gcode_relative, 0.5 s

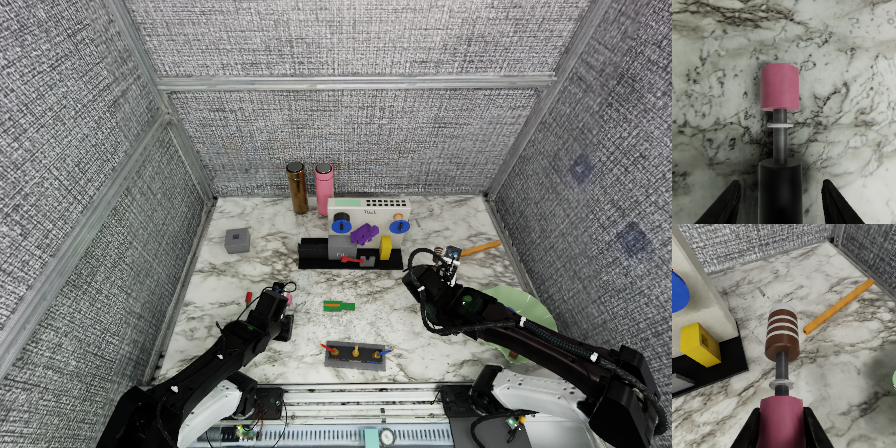R 274 -208 178, 79 -27 -55, -37 -93 -8, 27. L 209 231 29, 50 -9 -86, -17 -99 0, 55. Camera -118 64 887, 63 0 -78, -1 -100 -1

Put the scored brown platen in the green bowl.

T1 G91 G1 X-23.3 Y-54.8 Z4.1 A1.8 B3.4 C-5.9 S0.0
T2 G91 G1 X2.2 Y0.1 Z-2.8 A0.0 B0.0 C0.0 S56.1
